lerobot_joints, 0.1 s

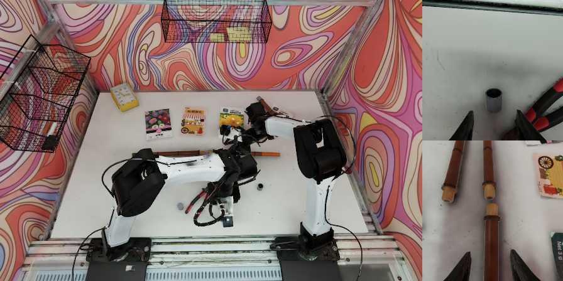R joints 19 119 77 -31 -42 -65, 371 -60 50, 1 70 -71, 100 0 1, 44. L joints -65 115 84 -60 4 111, 149 -34 45, -8 -1 -100, -9 100 -1, 44. Camera -144 14 854, 57 -1 -82, -1 -100 1
{"right_j1.pos": 19.4, "right_j2.pos": 119.0, "right_j3.pos": 77.0, "right_j4.pos": -30.5, "right_j5.pos": -41.9, "right_j6.pos": -64.7, "right_grip.pos": 47, "left_j1.pos": -64.6, "left_j2.pos": 115.4, "left_j3.pos": 84.0, "left_j4.pos": -59.7, "left_j5.pos": 3.6, "left_j6.pos": 111.2, "left_grip.pos": 47}

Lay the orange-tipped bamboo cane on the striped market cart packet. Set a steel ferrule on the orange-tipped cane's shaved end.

{"right_j1.pos": 18.7, "right_j2.pos": 118.9, "right_j3.pos": 76.4, "right_j4.pos": -30.6, "right_j5.pos": -42.3, "right_j6.pos": -65.8, "right_grip.pos": 48, "left_j1.pos": -64.5, "left_j2.pos": 116.2, "left_j3.pos": 83.8, "left_j4.pos": -59.1, "left_j5.pos": 3.5, "left_j6.pos": 111.2, "left_grip.pos": 47}
